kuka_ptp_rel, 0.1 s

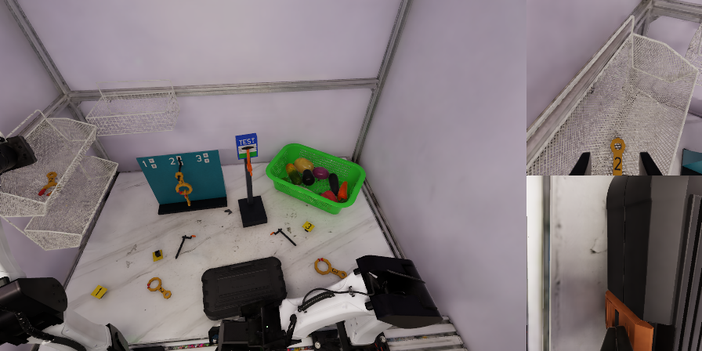R joints 89 83 40 -29 30 -16, 81 -31 47, 49 25 -84, 84 12 53, 0. L joints 29 92 120 -55 4 2, 390 508 431, 80 38 -47, 43 -91 -1, 32. Camera -126 -65 822, 69 -5 -72, -8 -100 -1

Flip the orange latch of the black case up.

R: PTP_REL {A1 0.06, A2 -0.03, A3 -0.01, A4 -0.04, A5 0.03, A6 0.06}
L: GRIP(32.7)
